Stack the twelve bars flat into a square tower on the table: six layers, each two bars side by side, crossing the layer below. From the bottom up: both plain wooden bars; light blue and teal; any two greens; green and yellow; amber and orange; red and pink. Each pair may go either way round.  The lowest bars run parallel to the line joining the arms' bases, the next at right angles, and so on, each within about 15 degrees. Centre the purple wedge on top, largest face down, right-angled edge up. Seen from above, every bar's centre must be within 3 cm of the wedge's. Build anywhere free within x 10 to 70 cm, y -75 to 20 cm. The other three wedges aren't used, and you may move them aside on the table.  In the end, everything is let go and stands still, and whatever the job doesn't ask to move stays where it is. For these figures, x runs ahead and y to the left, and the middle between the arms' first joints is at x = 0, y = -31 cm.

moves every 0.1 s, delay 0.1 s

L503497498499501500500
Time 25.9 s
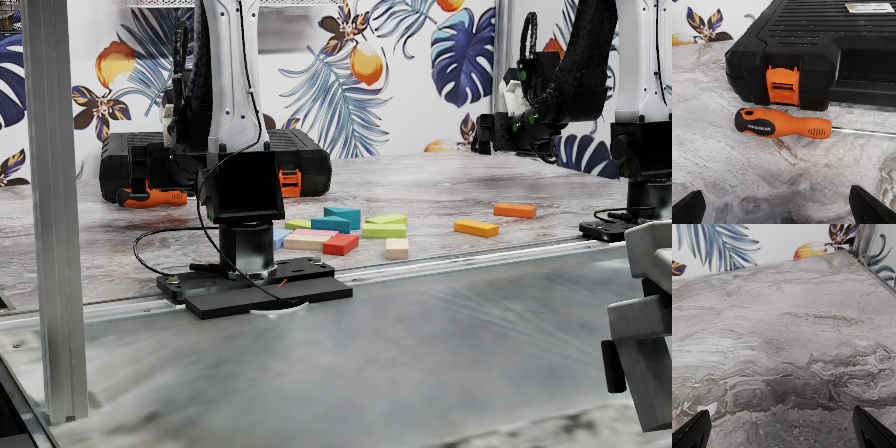C513 R568574707468543585595510530091 L435574635460545580590506543092

L506494496498502500500
L515484491497505500500
L522474487496508500500
L534464480492513500500
L541462473487516499500
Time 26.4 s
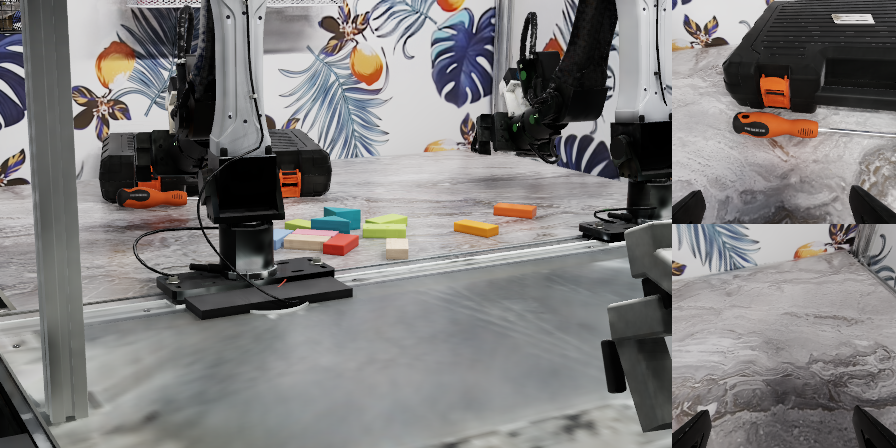C513 R568574707468543585595510530091 L440565632464545582593506537092

L550463466481520498500
L554462463478522498500
L557463459475523498500
L558467454473523498500
L558469451472523498500
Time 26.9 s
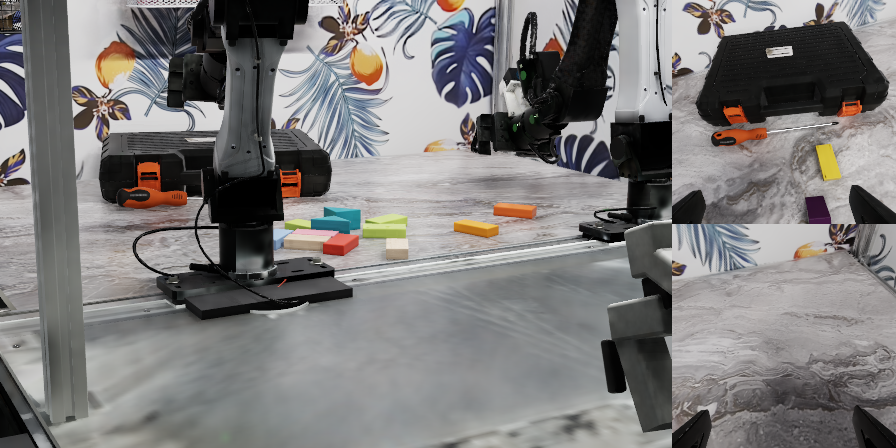C513 R568574707468543585595510530091 L461540624487554583599508510092

L557467448472522499500
L555464447473522500500
L553461446475521500500
L546464449476519501500
L541466451477516501500
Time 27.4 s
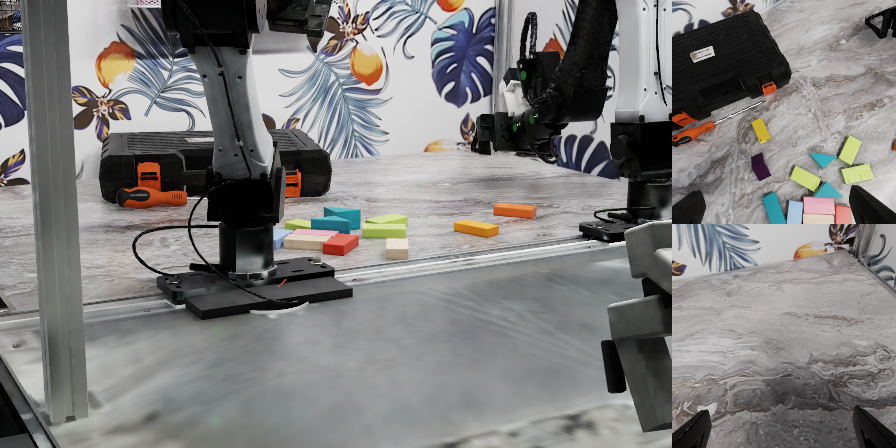C513 R568574707468543585595510530091 L486517610514571569597506475092

L531475457479512501500
L523480462482509502500
L511490470486504502500
L504492476490502502500
L498496483494499502500
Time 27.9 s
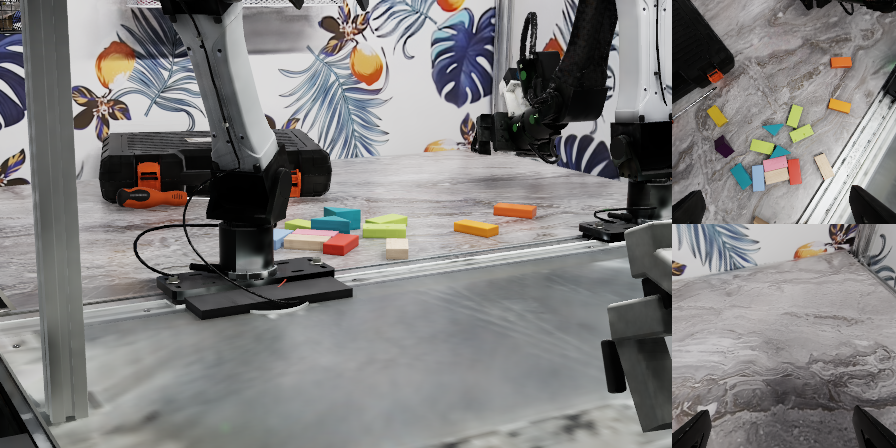C513 R568574707468543585595510530091 L498508600524582551591499459092

L496498489497498502500
L496499493498498502500
L495497496
L496497497
L496496498
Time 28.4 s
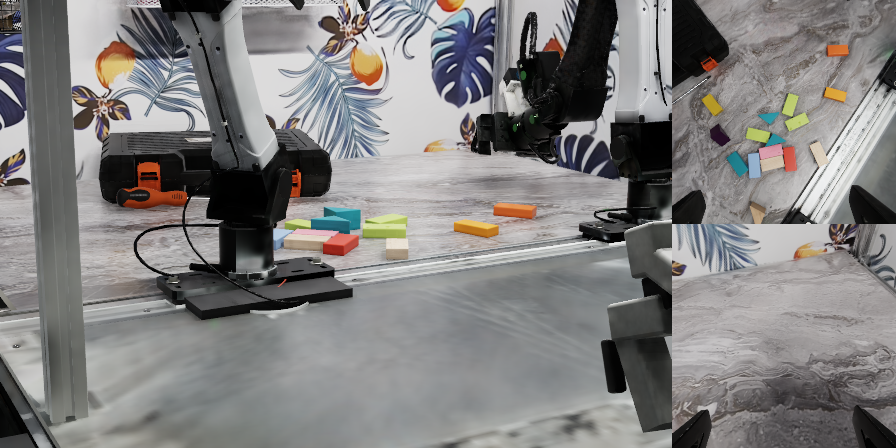C513 R568574707468543585595510530091 L498508598522585548591499459092

L497496498
L498497499
L499498499
hold
hold
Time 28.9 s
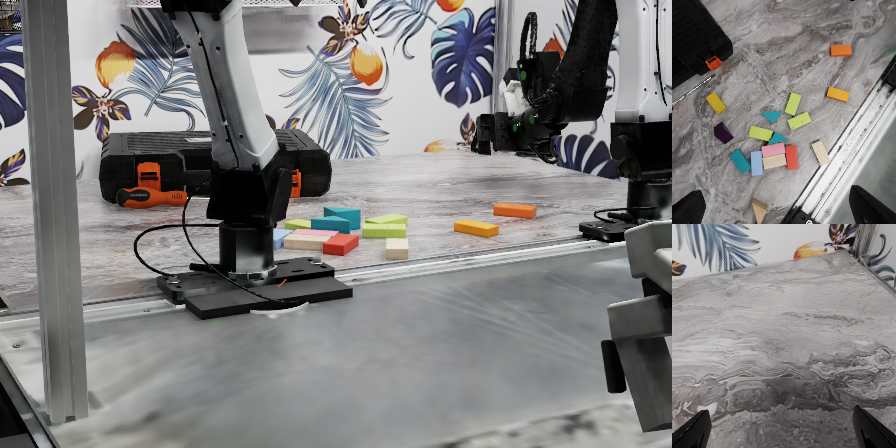C513 R568574707468543585595510530091 L497507598521585549592500460092

hold
L500509500500501500500
L499520500500502501500
L498529501500505503500
L498532502500508505500
L497529505501513508500
L496529506500516509500
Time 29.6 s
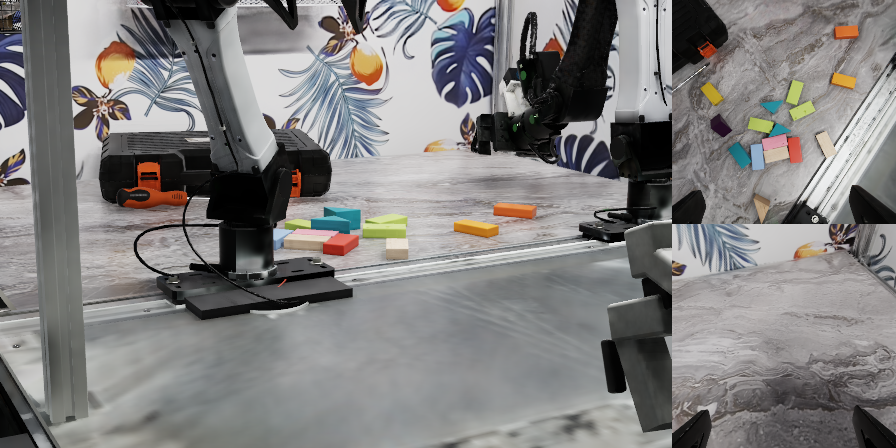C513 R568574707468543585595510530091 L495517596518587545590504456092

L494530506499521512500
L494531505498525513500
L493532503497529515494
L493534503496532516494
L492536503495534516495
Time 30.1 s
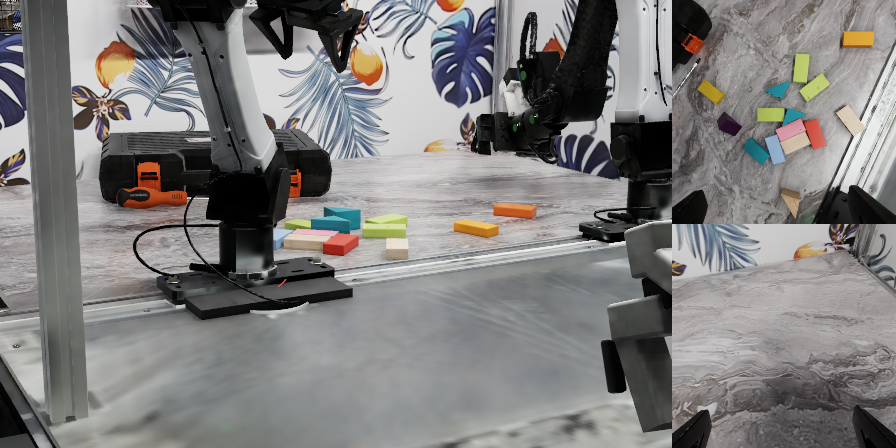C513 R568574707468543585595510530091 L491528597513592536575515435087

L492536502494535515500
L491536502493535514500
L491536501493536513500
L491537500492536512500
L491538499491536511500
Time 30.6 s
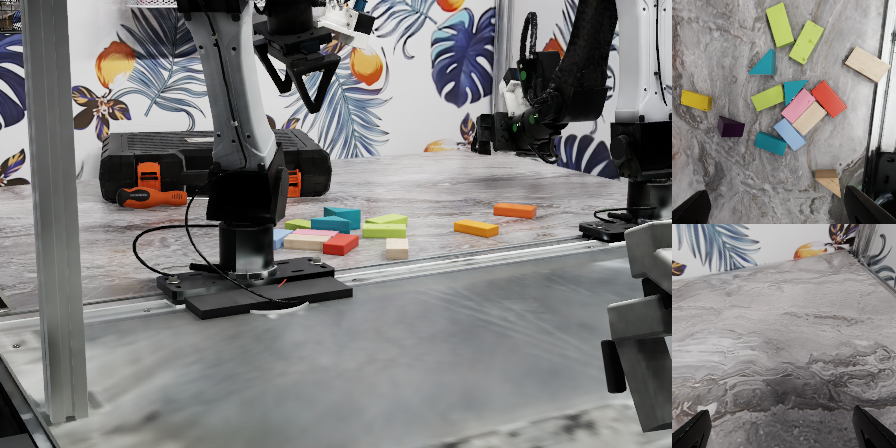C513 R568574707468543585595510530091 L487541598506597523542518411085

L491538499491536509500
L490538499490536509500
L489538498490535508500
L490538498490535507500
L490539497491531506500
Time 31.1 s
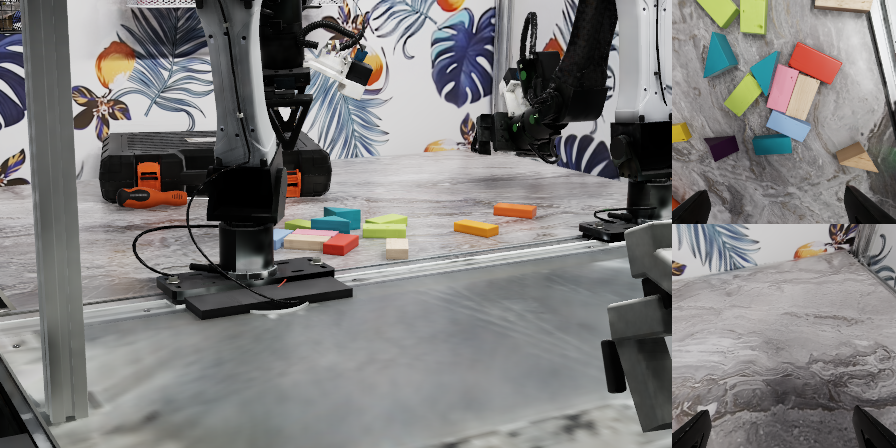C513 R568574707468543585595510530091 L483554598501600509502509400085

L490539496491528505500
L492538496492524503500
L493538496493520502500
L495538496494515501500
L496539495495511500500
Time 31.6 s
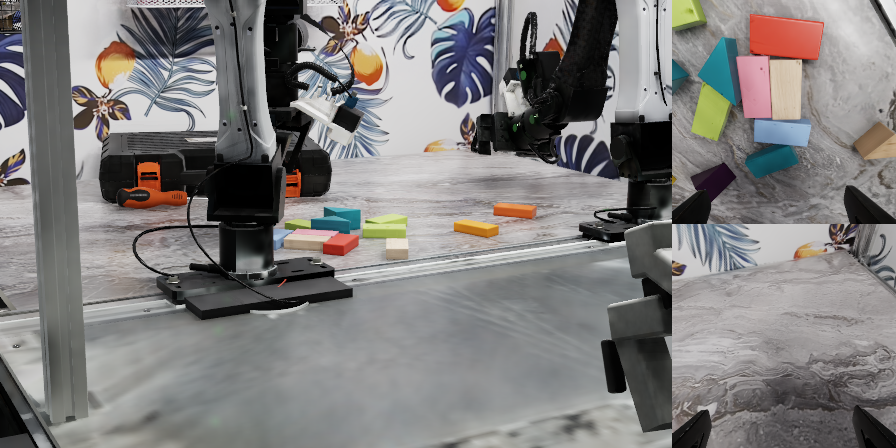C513 R568574707468543585595510530091 L481567599498600502475501403085

L498535495497507500500
L499532495498505499500
L499521496498503499500
L500514495498503499500
L500509494497502499500
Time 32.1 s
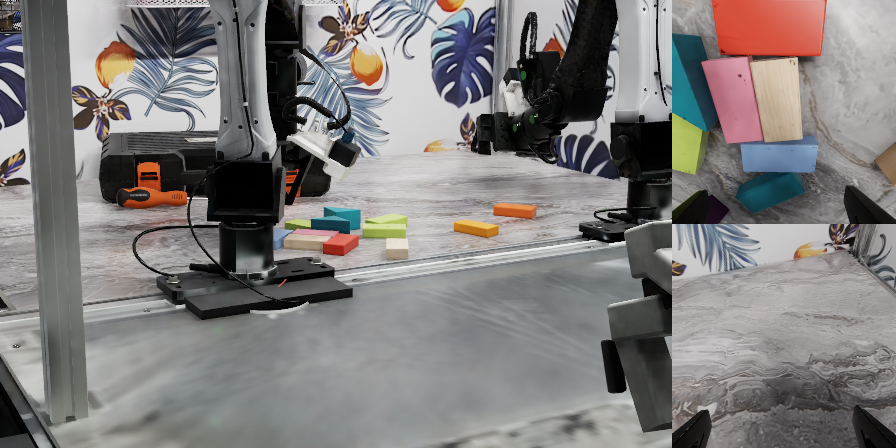C513 R568574707468543585595510530091 L480576600497600502470501405085

L500508491496502499500
L499508488495501499500
L499508488495501499500
L500507489495501499500
L500504492496501499500
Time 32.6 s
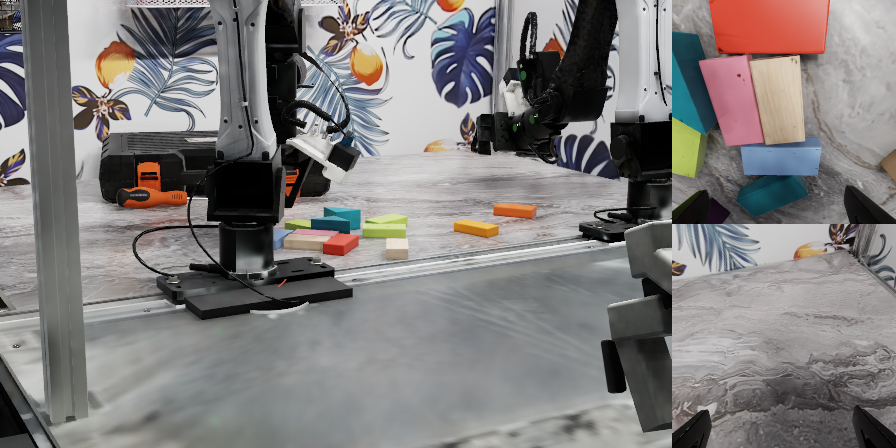C513 R568574707468543585595510530091 L480577599497600502470501405085

L501502495
L501501496
L501500496
L501500496
L501500497
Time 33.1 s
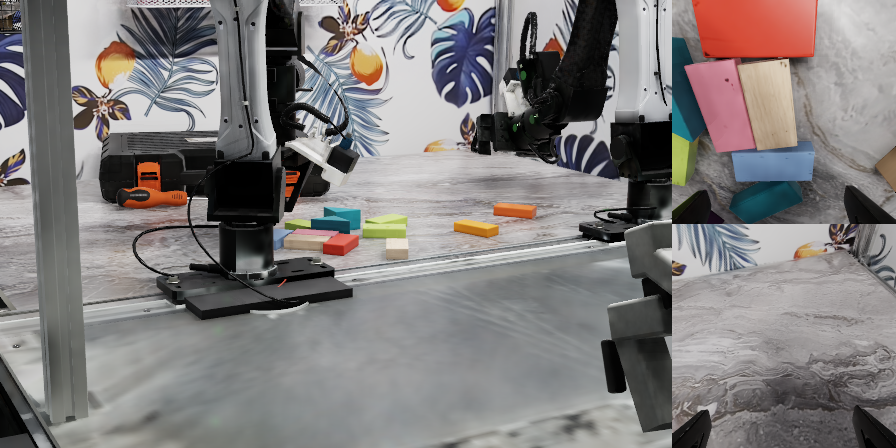C513 R568574707468543585595510530091 L480578598498600499469499405085

hold
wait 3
L501505505502500500500
L502510509
L502516510
L502518511504500499500
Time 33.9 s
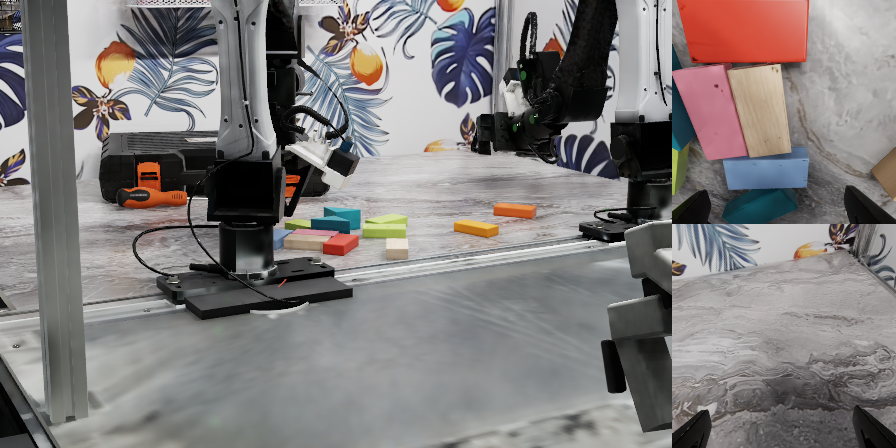C513 R568574707468543585595510530091 L480580597498600497469497405085

L501516509504500499500
L501513508505500499500
L501507509505500500500
L501504509504500500500
L501501509504500500500
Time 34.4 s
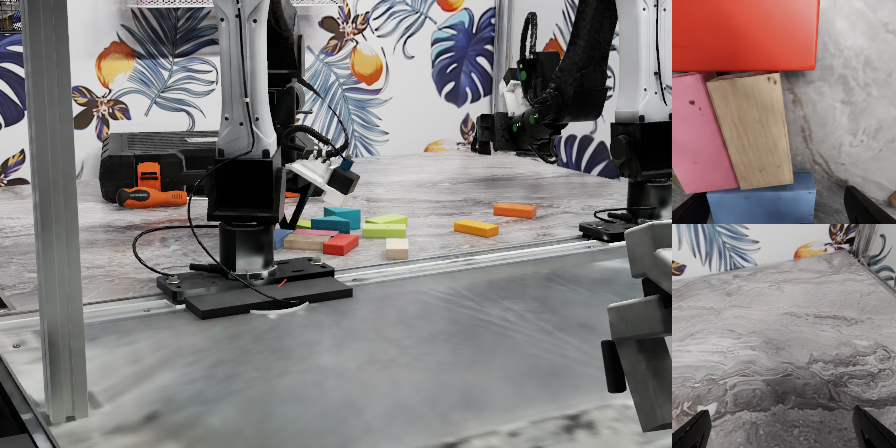C513 R568574707468543585595510530091 L480585597498600498469497405085

L501500508503500500500
L501500507
L501500507
L500500506
L500500505
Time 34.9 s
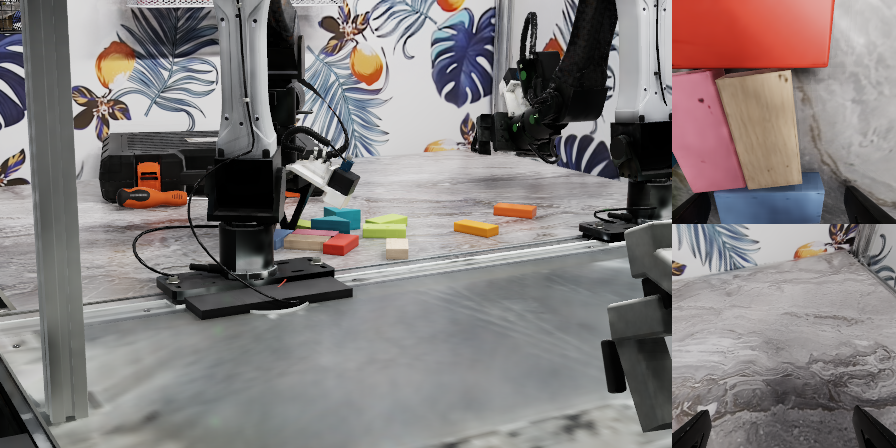C513 R568574707468543585595510530091 L480586598498600499469499405085

L500499503
L500499502
hold
hold
L500499501501500500466
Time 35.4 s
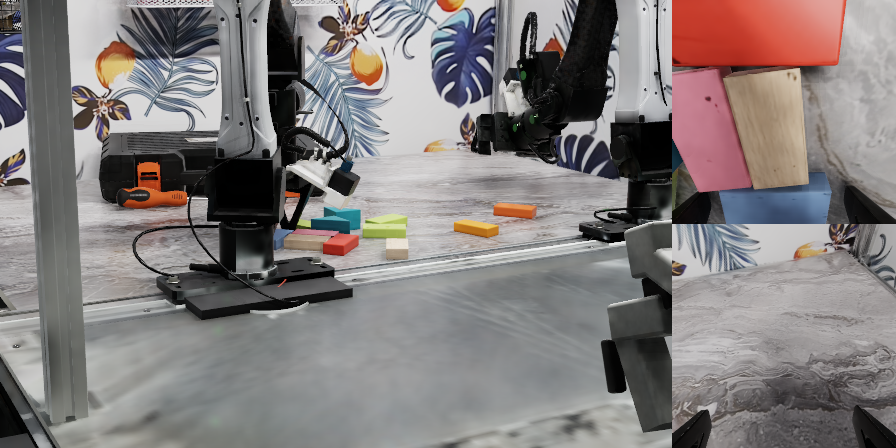C513 R568574707468543585595510530091 L480586598498600500469500405085

L500499501501500500466
L500499501501500500482
L500499501500500500493
L500499500500500500493
L500499500500500500493
L498481499
L497463497
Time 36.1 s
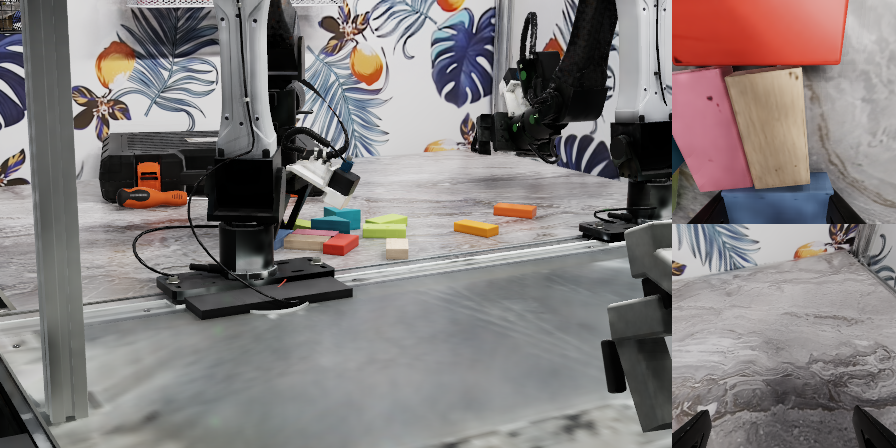C513 R568574707468543585595510530091 L480585599498600500469500405059

L473467495500488500490
L448481490500477500490
L436508481496472500490
L441523479495475500490
L467527485496487500504
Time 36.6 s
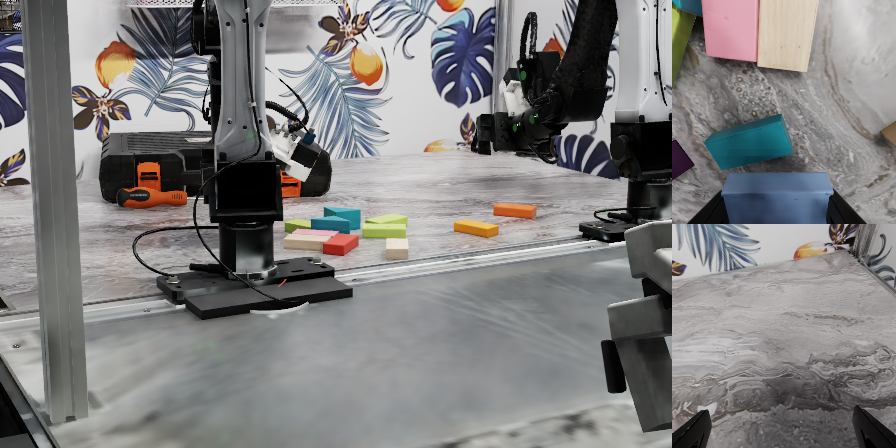C513 R568574707468543585595510530091 L461579597498600502499502400059

L485526493498495500500
L497516499500501500490
L499509501
L500505500
L501505498499502500504
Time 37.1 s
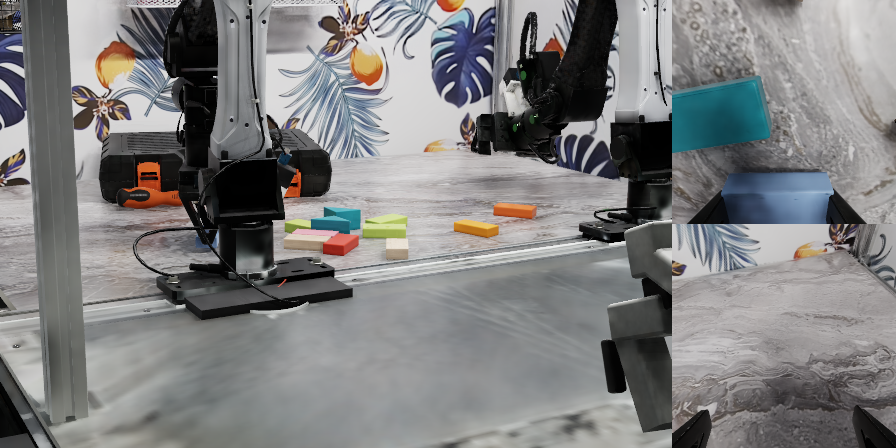C513 R568574707468543585595510530091 L458584596498600501504501400059

L501505497
L501505496498501500490
L501504496
L501503496
L500501498500500500504
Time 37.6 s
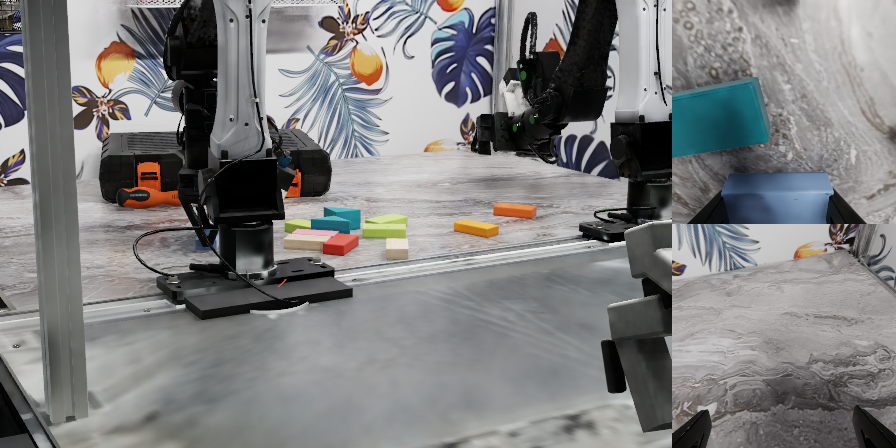C513 R568574707468543585595510530091 L458585596498600500504500400059

hold
L500500500500500500490
hold
hold
L499499500500500500514
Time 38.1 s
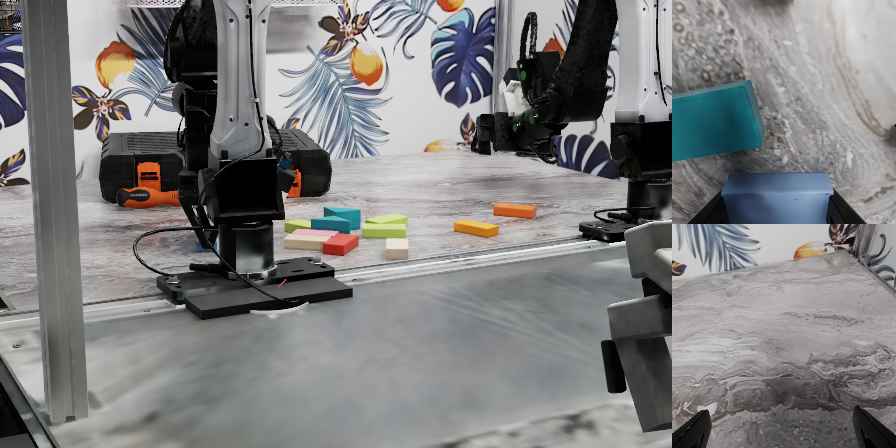C513 R568574707468543585595510530091 L458586595498600500503500400059

L499498500500500500515
L500498501500500500511
L500497501
L501483501
L501469501
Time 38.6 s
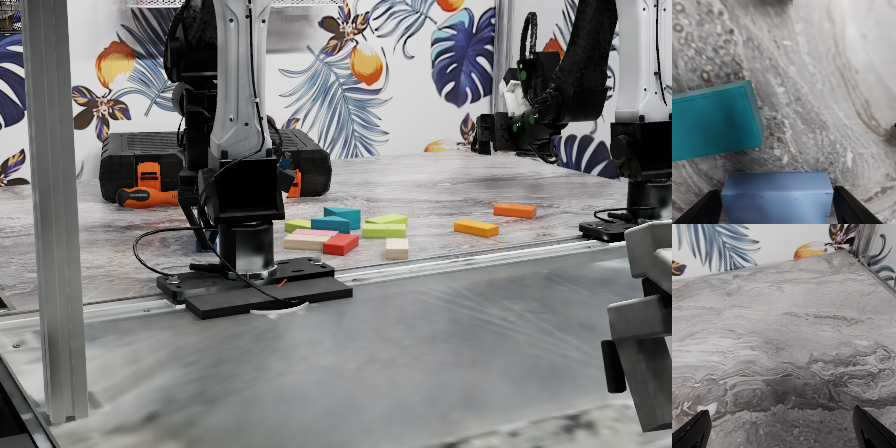C513 R568574707468543585595510530091 L458585595498600499503499400072

L519466499501504500500
L537469497501508500500
L567478489498513499500
L582483485497514499500
L588484484497513499500
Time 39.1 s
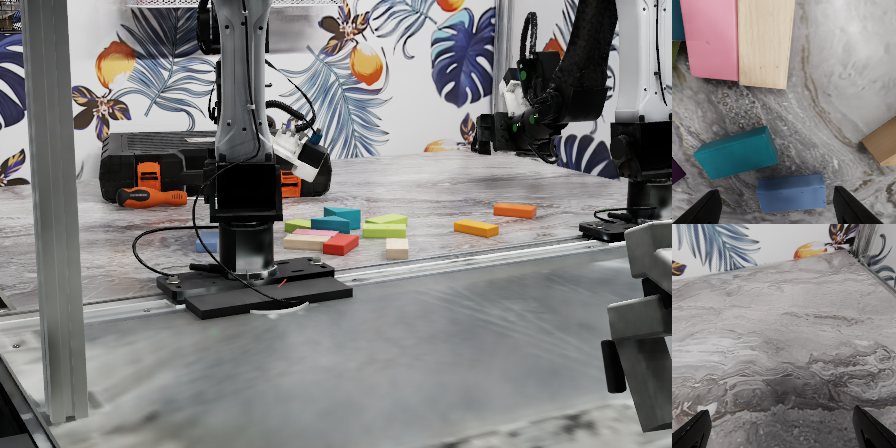C513 R568574707468543585595510530091 L473576596498600502486502401072

L586482485498510499500
L566488492500503499500
L549498496500499500500
L523510498499494500500
L511514503500494500500
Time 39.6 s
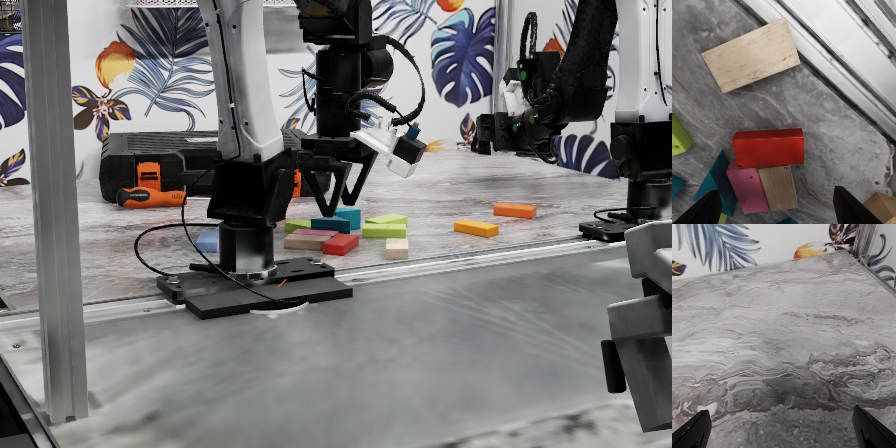C513 R568574707468543585595510530091 L502574590498600499464499407072

L505510506502494499500
L503507503502496499500
L501503502501497499500
L501501502
hold
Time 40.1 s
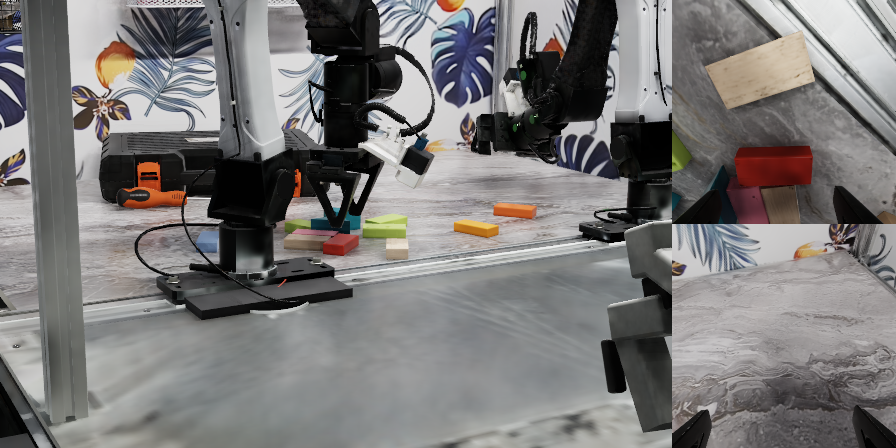C513 R568574707468543585595510530091 L504577591498600500467499406072

hold
hold
hold
hold
hold
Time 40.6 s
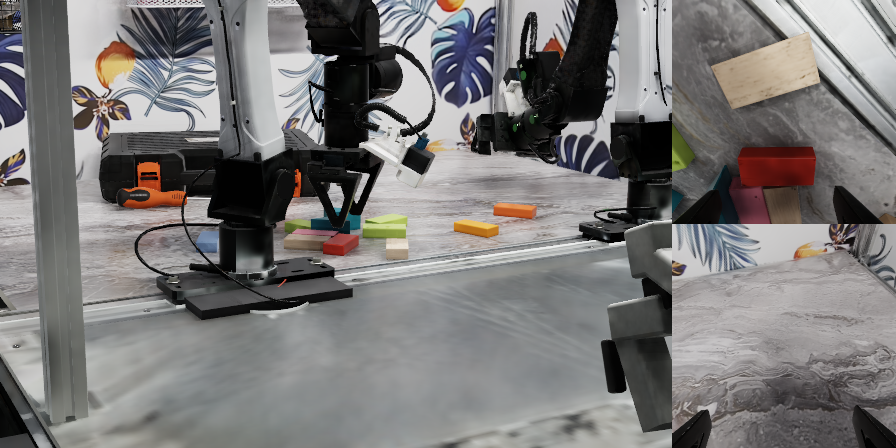C513 R568574707468543585595510530091 L504577591499600500469500405072

L500510500
L500521500
L500519500
L502511502
L504501505
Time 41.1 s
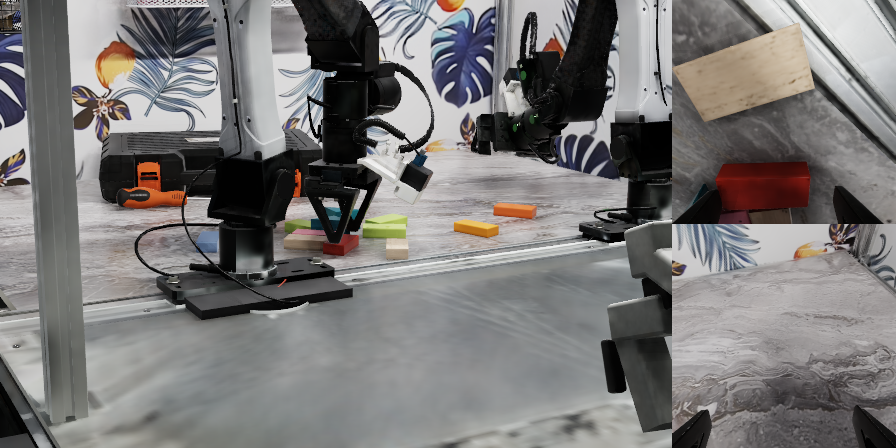C513 R568574707468543585595510530091 L503582590497600498469498405072

L504499505
L502499502
L501499502
hold
hold
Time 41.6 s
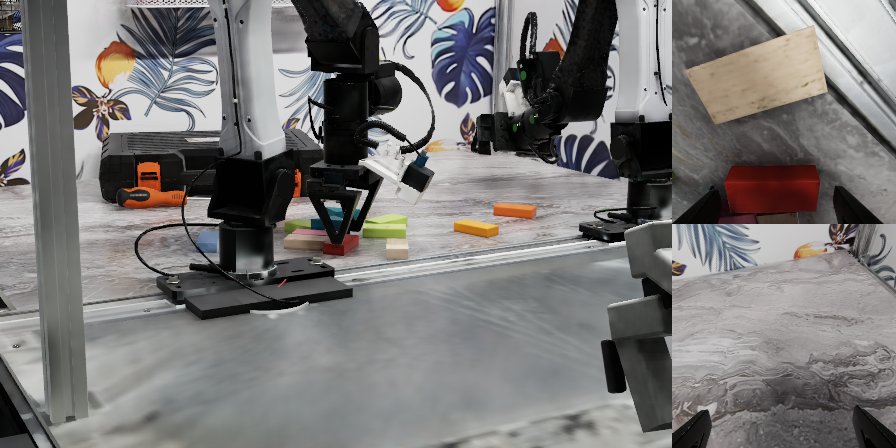C513 R568574707468543585595510530091 L504583591498600500469500405072

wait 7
L501502500
L500505500500501500500
L500509500
L500513499
L499511498
L498509496
L498505497
